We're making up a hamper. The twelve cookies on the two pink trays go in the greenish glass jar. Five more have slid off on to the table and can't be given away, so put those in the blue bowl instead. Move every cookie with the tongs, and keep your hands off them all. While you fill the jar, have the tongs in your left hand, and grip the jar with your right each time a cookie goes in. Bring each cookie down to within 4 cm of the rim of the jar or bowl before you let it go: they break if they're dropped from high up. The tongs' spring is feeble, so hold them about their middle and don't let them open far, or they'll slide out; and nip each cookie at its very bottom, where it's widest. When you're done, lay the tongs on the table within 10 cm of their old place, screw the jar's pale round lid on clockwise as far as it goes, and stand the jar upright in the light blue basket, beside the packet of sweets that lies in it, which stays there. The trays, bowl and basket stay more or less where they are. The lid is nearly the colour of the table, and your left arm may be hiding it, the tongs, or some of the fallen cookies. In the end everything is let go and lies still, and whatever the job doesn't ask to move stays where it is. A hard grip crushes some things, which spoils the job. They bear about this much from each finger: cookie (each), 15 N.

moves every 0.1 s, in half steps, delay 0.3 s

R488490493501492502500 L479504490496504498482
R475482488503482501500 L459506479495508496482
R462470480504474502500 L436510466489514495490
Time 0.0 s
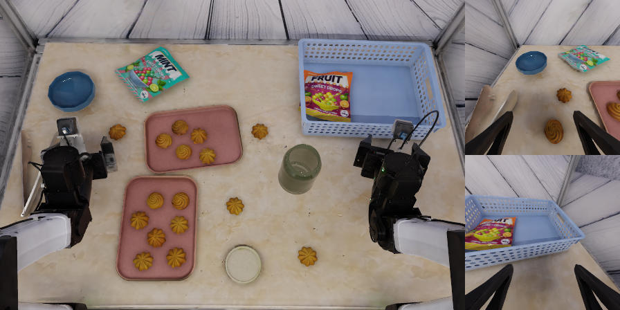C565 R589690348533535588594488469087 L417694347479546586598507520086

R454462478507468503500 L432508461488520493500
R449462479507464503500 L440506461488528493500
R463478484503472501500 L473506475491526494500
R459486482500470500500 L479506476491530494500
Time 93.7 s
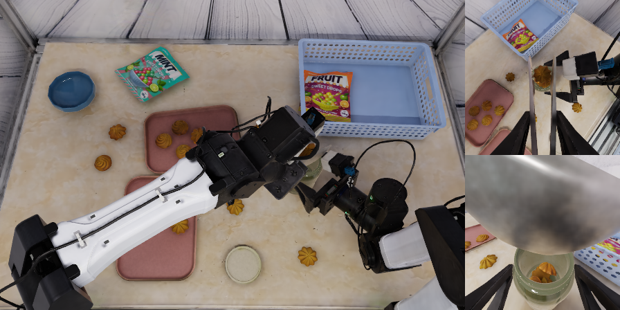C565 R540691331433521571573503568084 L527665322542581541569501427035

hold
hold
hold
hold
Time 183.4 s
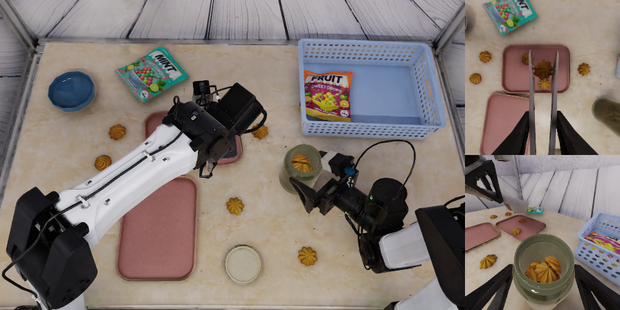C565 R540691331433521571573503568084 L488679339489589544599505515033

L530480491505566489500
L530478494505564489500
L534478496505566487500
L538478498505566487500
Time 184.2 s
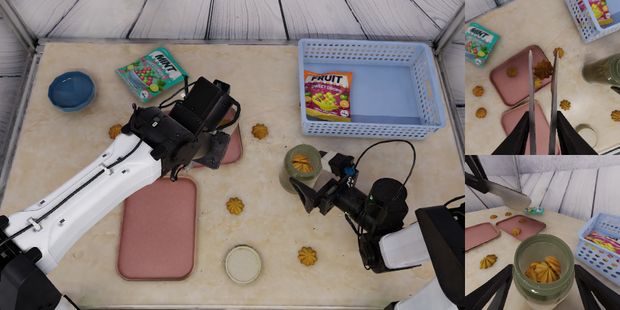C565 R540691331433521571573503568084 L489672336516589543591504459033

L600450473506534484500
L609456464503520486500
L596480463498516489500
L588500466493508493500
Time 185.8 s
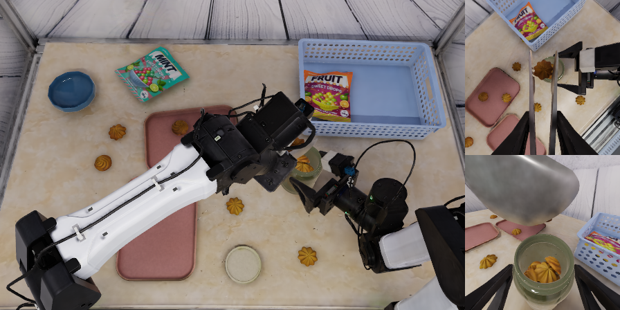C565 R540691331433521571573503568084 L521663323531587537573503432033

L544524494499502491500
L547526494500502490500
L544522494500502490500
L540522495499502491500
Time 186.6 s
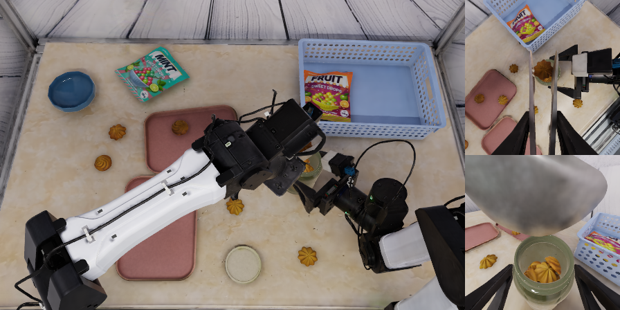C565 R540691331433521571573503568084 L524664322532587538574502433033

L528520495498502494500
L521514495498502494500
L514502495498502494500
L509496499
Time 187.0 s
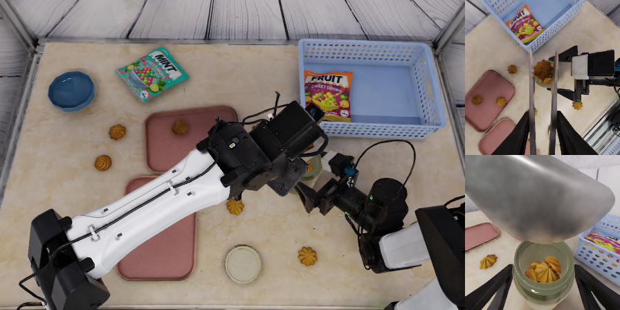C565 R540691331433521571573503568084 L526666322532587538574502433033

L504494499
hold
hold
hold
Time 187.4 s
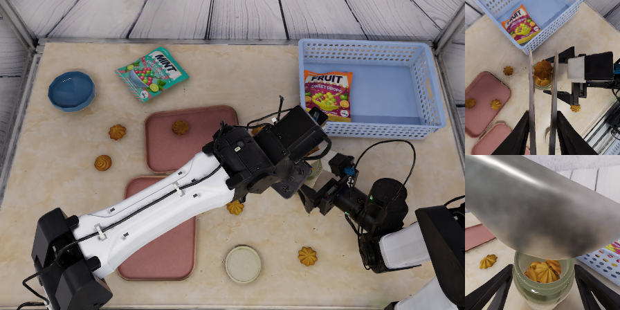C565 R540691331433521571573503568084 L528668322535586537574500432033

hold
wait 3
L497498499501500502514
L499498498501500502506
hold
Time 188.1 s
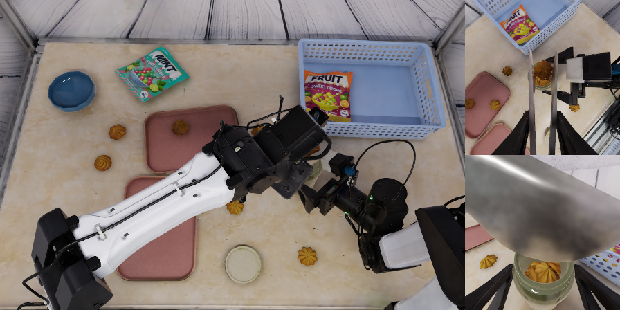C565 R540691331433521571573503568084 L528668321535586537573499432033

hold
hold
hold
hold
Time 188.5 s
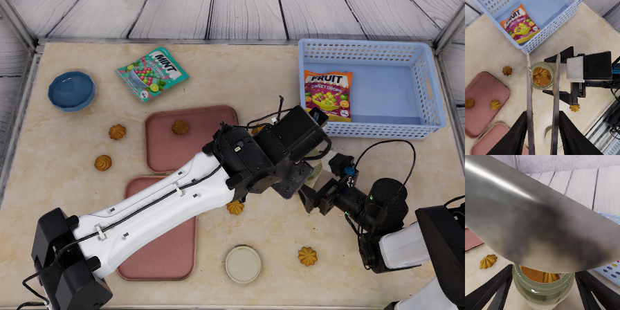C565 R540691331433521571573503568084 L528668321535586537573499432040

L488482508
L477464516
L453464530
L431476540
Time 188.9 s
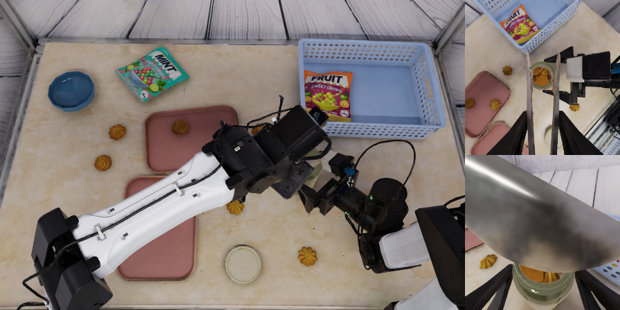C565 R540691331433521571573503568084 L528667321535586537573499432040

L410488545
L402492538
L407492527501506497500
L414496523501508494500
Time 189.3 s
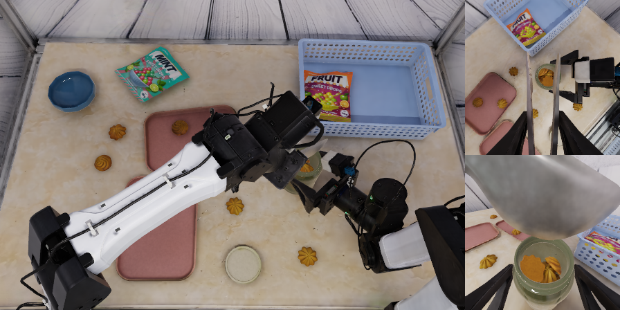C565 R540691331433521571573503568084 L523664326533586538574501433040

L447494514502508492500
L449498518503508491500
L449502521503508491500
L432510525504506492500
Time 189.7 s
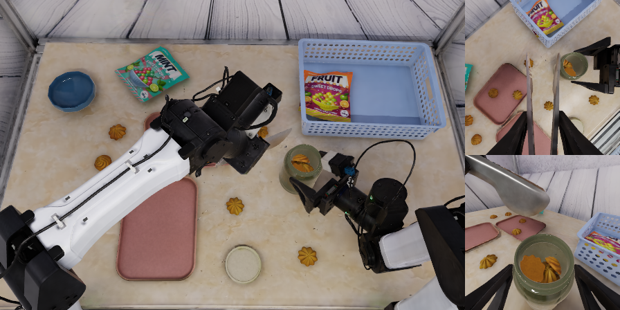C565 R540691331433521571573503568084 L507666332530588537576502435040

L447500522504504492500
L450502519504498492500
L450506519506492491500
L434516521504486492500
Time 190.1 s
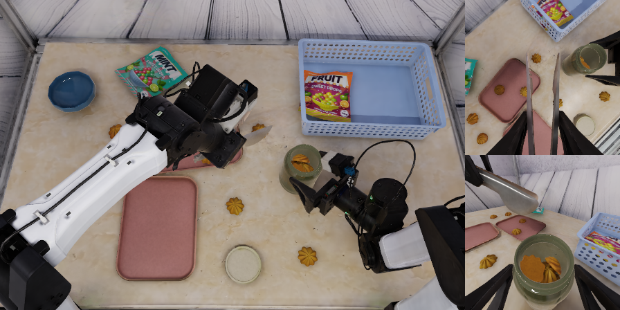C565 R540691331433521571573503568084 L497670336530588536576501435040

L445508518504486492500
L448508523505484494500
L449512525507480493500
L433524529505474494500
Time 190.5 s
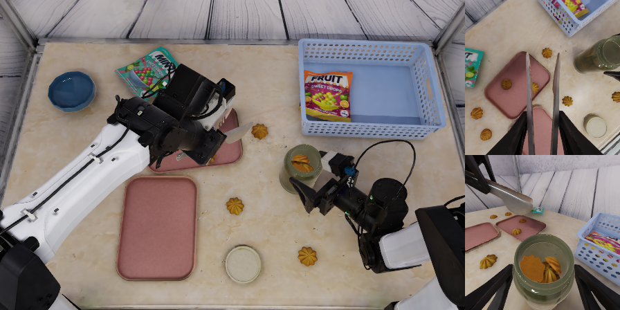C565 R540691331433521571573503568084 L488674339528589537579501439040

L444516524504478495500
L445518526505476494500
L446522527507476495500
L437534528505472497500
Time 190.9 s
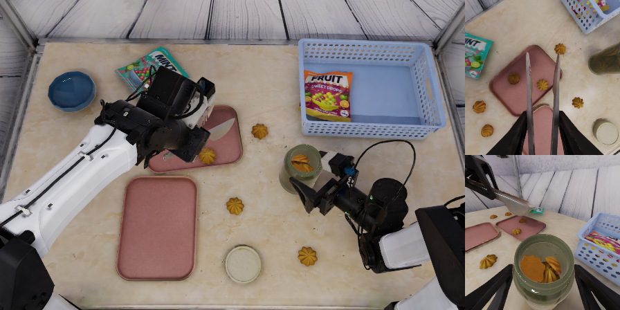C565 R540691331433521571573503568084 L480679342524589539585500447040

L445524526505476497500
L456524525507480495500
L467528520505484497500
L467536515503486498500
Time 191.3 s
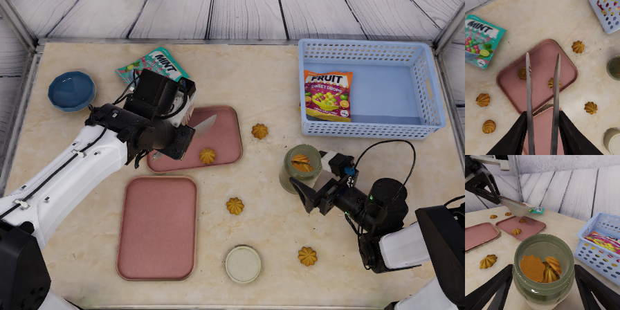C565 R540691331433521571573503568084 L471684345519589541590500457040

L469534514502486499500
L472534512501488497500
L478532510501490497500
L480532506499492498500
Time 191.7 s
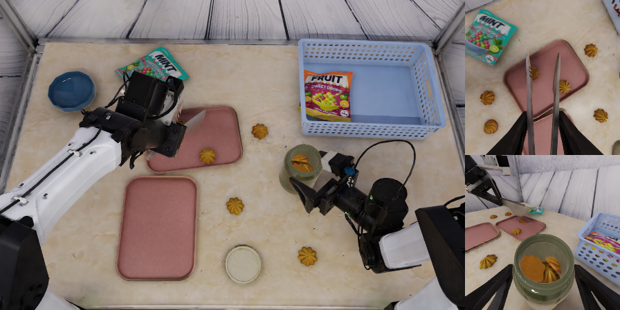C565 R540691331433521571573503568084 L467686348517588545593500463040

L483532504499492498500
L485534503499494498500
L484534501499494498500
L484532501500494500500
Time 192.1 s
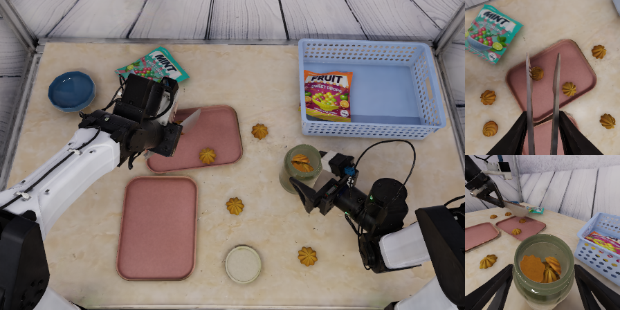C565 R540691331433521571573503568084 L465689350516587546594500466040

L484524501500494500500
L486520500
L487516499
L487518499
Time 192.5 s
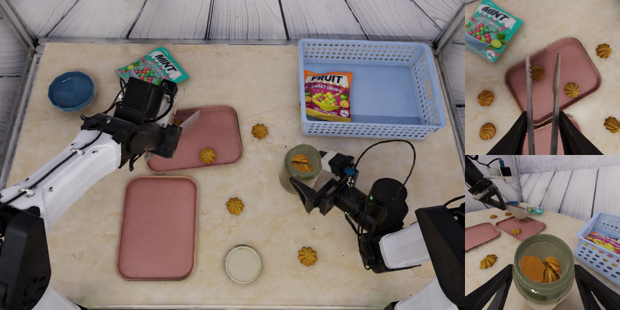C565 R540691331433521571573503568084 L465692350516587546595500467040

L486518497
L486518497
L488516496
L494508499
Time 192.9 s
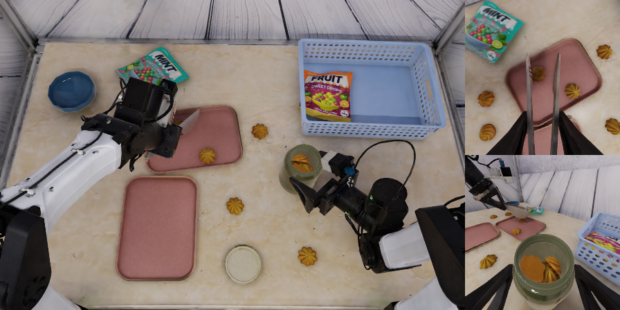C565 R540691331433521571573503568084 L464692350516587547595500468040

hold
hold
hold
hold
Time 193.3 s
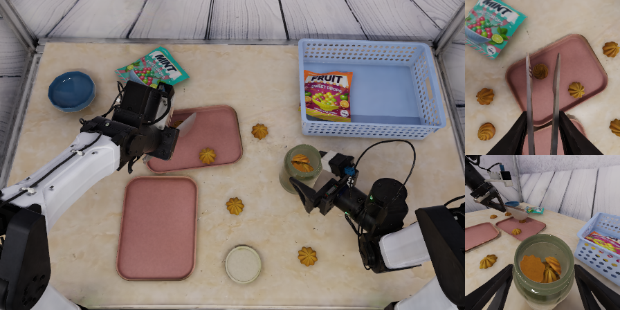C565 R540691331433521571573503568084 L463694350515588546595500470040

hold
L498508504
L494516509
L494516509
L496516508
L501514504
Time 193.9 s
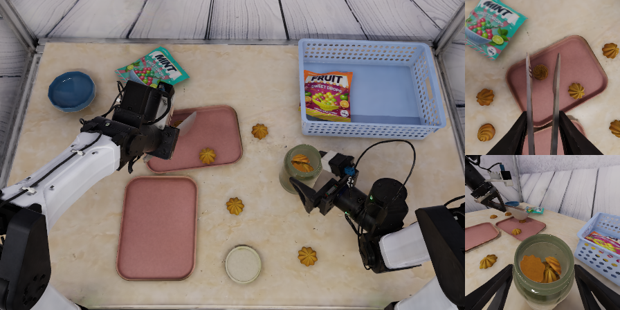C565 R540691331433521571573503568084 L463694350515587546595500470040

L502514503
L501516502
L501518502
L503514501
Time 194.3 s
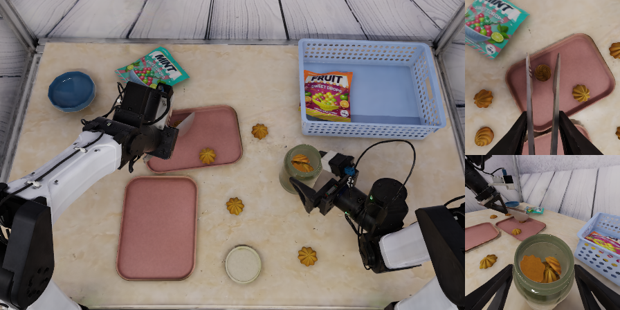C565 R540691331433521571573503568084 L462697351514588546596500471040

L501508502
hold
hold
hold
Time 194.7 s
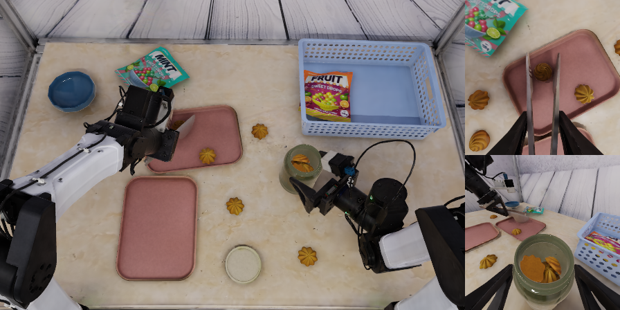C565 R540691331433521571573503568084 L462700351514588546596500471040

hold
hold
hold
hold
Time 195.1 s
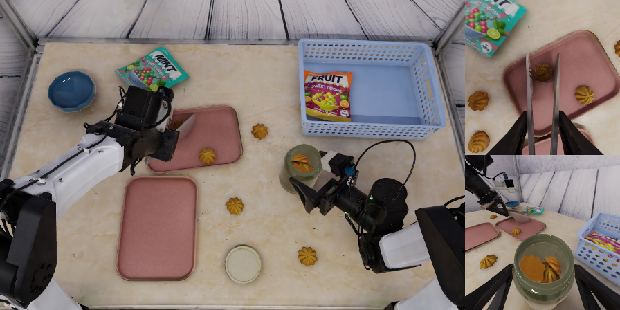C565 R540691331433521571573503568084 L462700352514587546596500471040

hold
L502500499499500498495
L502500499499500498495
L502500499499500498494
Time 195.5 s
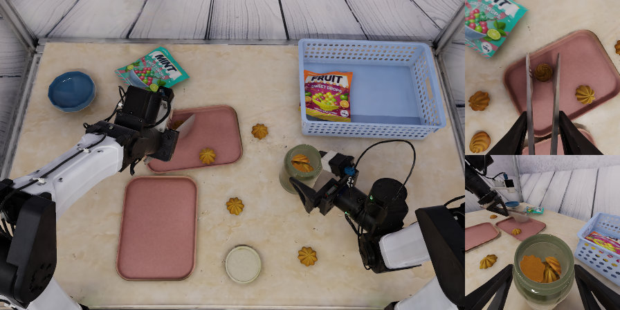C565 R540691331433521571573503568084 L462700352514587546595500470040

L502500499499500498494
L502500499499500498494
L502500499500500500495
L502500499500500500495
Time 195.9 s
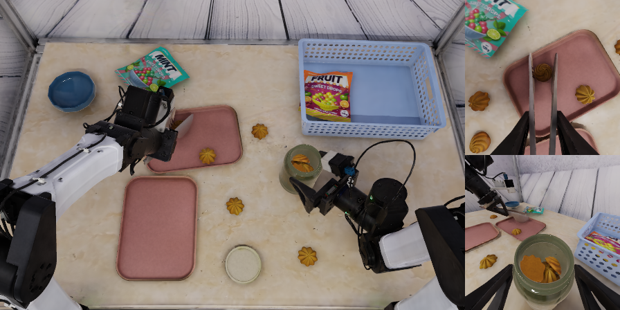C565 R540691331433521571573503568084 L462700352514587546595500470034

L502500499500500500507
hold
hold
hold
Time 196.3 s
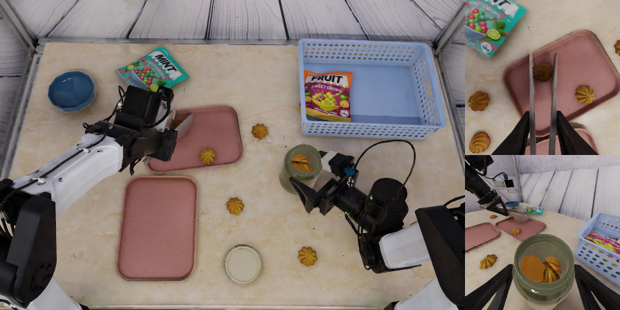C565 R540691331433521571573503568084 L462700352514587546595500470033

L502474499
L502448499
L525410488500510500500
L549374476503520498500
L579356463509532496500
L604356446511542495500
